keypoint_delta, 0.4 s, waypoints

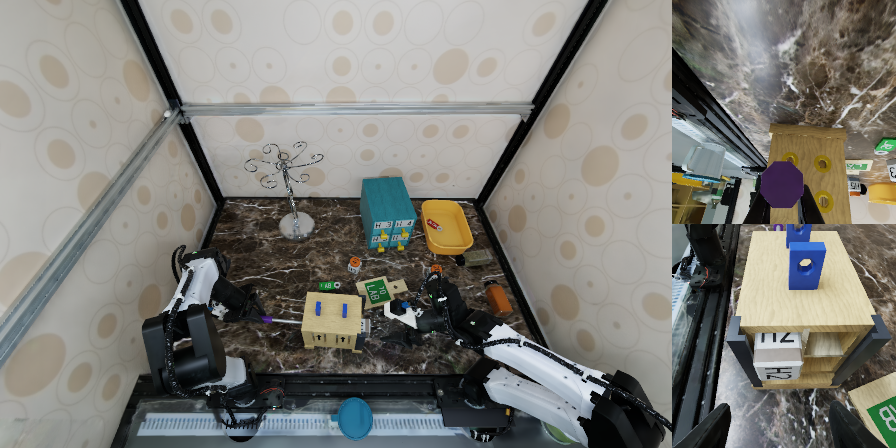R 137 755 276, -86 51 8, 9 1 100, 66. L -209 763 305, 53 84 -14, 10 10 99, 17. Camera 883, 0 76 65, 100 -1 0

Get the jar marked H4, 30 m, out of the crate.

R464522503501499496501500504 L500500500498498483502502518
